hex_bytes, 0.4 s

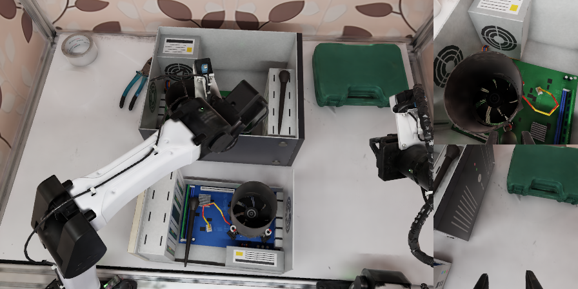R 299 599 269, -12 72 68, 99 1 16, 29. L -45 657 384, -22 68 70, 97 7 23, 17. Camera 857, -2 91 41, 100 2 0

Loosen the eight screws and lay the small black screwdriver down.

800800800800800800AF385E8277BC944812685FFF
